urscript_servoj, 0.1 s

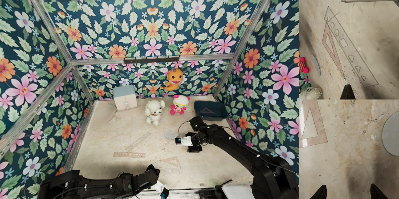R joints 19 81 53 -50 -12 -70, 248 -185 80, 12 26 -96, 99 -1 12, 58. L joints -77 77 23 9 -18 68, 127 5 45, 45 -59 -67, -48 47 -74, 0. Camera -47 37 824, 69 0 -73, -3 -100 -3
servoj([0.3354, 1.4149, 0.9321, -0.8796, -0.2140, -1.2272]) # right
rq_move(93) # right
servoj([-1.3409, 1.3458, 0.4072, 0.1653, -0.3159, 1.1859]) # left
rq_move(255) # left

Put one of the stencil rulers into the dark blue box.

servoj([0.4284, 1.3387, 0.8751, -0.8591, -0.2428, -1.1096]) # right
rq_move(107) # right
